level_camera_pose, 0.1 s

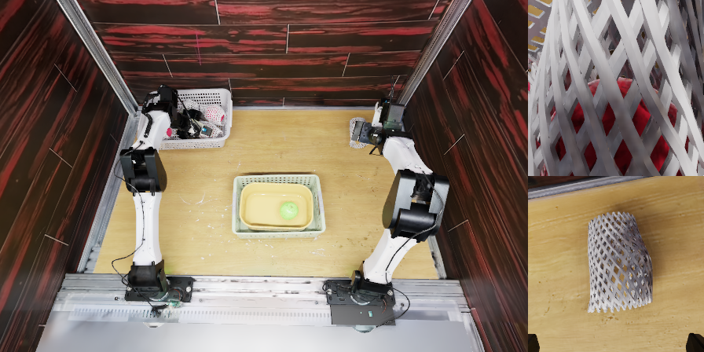R 357 777 605, 7 72 69, 98 8 -19, 88. L -269 873 706, 45 81 37, -34 54 -77, 71. Camera 916, -2 87 49, 100 2 0
R589694401507572569598508481088 L433718426545581537466554423071

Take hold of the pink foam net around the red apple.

R589694401507572569598508481089 L431705427542578546467561428067
